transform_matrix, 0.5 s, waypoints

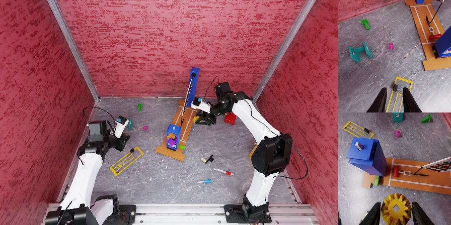R 393 -98 216, 14 64 -76, 97 -23 -1, 42. L 307 269 182, 66 -36 -66, -48 -88 0, 22. Camera -127 61 893, 64 -1 -77, 0 -100 1
right matrix: 0.176 0.974 0.141 0.393 0.738 -0.226 0.635 -0.098 0.651 -0.008 -0.759 0.216; gripper: 0.042
left matrix: 0.580 -0.482 0.657 0.307 -0.319 -0.876 -0.361 0.269 0.750 -0.001 -0.662 0.182; gripper: 0.022

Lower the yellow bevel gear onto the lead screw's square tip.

right matrix: -0.133 0.967 -0.219 0.353 0.531 0.256 0.808 0.005 0.837 -0.009 -0.547 0.254; gripper: 0.000
left matrix: 0.579 -0.483 0.657 0.307 -0.319 -0.876 -0.362 0.269 0.750 0.000 -0.661 0.182
